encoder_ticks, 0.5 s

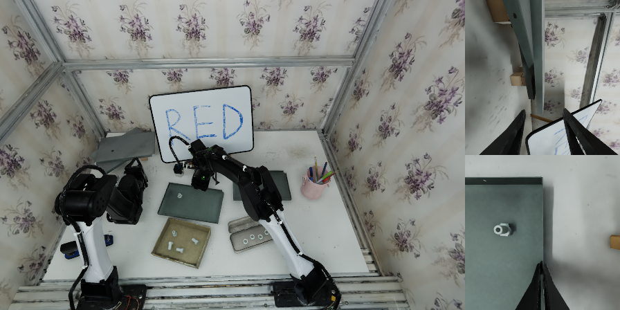R joints 37 145 123 -52 -15 -40, 404 71 21, 6 39 -92, 99 -17 0, 2. L joints -6 120 35 80 -15 -91, 469 309 94, 98 18 -8, 7 1 100, 50. Camera -146 -66 863, 65 -2 -76, -2 -100 0
2465,3697,3451,1451,1872,1595,2,1984,3410,2446,2955,1882,1010,50

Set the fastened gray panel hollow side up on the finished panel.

2466,3699,3547,1323,1877,1595,0,1984,3410,2446,2955,1882,1010,51
